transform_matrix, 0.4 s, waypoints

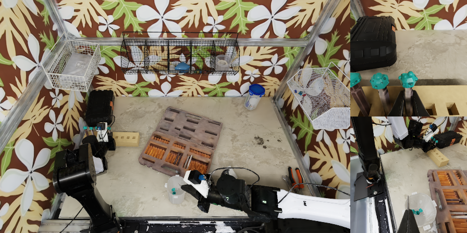R 101 29 225, 32 85 -42, 93 -36 -2, 2. L 423 396 67, 93 -2 -35, -3 -100 0, 10. Camera -116 60 885, 63 0 -78, 0 -100 0
right matrix: 0.164 0.934 0.319 0.101 0.388 -0.358 0.850 0.029 0.907 -0.016 -0.420 0.225; gripper: 0.002
left matrix: 0.354 -0.026 0.935 0.423 -0.007 -1.000 -0.025 0.396 0.935 0.002 -0.354 0.067; gripper: 0.010

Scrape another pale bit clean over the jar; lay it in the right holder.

right matrix: 0.182 0.934 0.309 0.103 0.474 -0.358 0.805 0.038 0.862 0.000 -0.507 0.193; gripper: 0.000
left matrix: 0.273 -0.022 0.962 0.432 0.002 -1.000 -0.024 0.396 0.962 0.008 -0.273 0.097; gripper: 0.000
